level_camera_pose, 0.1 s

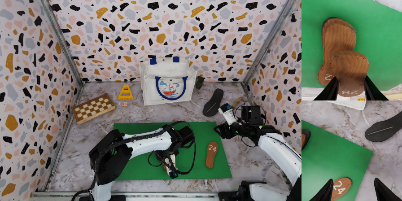R 343 743 449, -29 77 57, 89 0 45, 68. L 54 811 339, -11 97 21, -95 -4 -32, 40. Camera 883, 0 77 64, 100 1 0
R586686362471577557589500545068 L514703335489597521405496468040

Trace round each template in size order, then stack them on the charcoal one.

R586686362471577557589500545069 L519703333496596528400498491000
